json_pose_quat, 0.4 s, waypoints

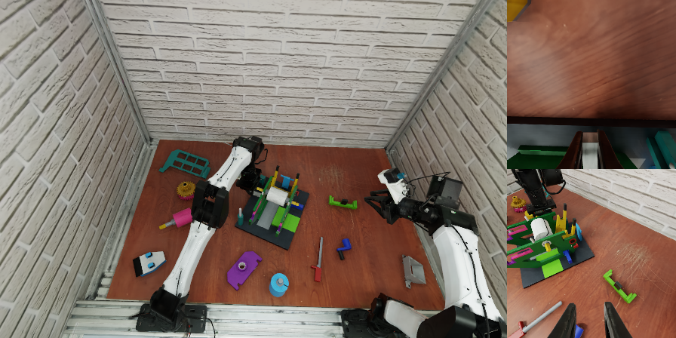R 304 -282 251, 64 54 -55, 64 -77 -1, 29. L 452 83 34, -10 -13 -99, 91 -41 -4, 14. Camera -111 93 905, 61 -2 -79, 2 -100 4
{"right": {"position": [0.304, -0.282, 0.251], "rotation": [0.165, -0.827, -0.299, -0.447], "gripper": 0.029}, "left": {"position": [0.452, 0.083, 0.034], "rotation": [0.029, 0.836, 0.543, -0.076], "gripper": 0.014}}

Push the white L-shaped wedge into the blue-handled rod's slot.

{"right": {"position": [0.305, -0.283, 0.250], "rotation": [0.164, -0.825, -0.301, -0.448]}, "left": {"position": [0.450, 0.083, 0.030], "rotation": [0.023, 0.835, 0.543, -0.081], "gripper": 0.033}}
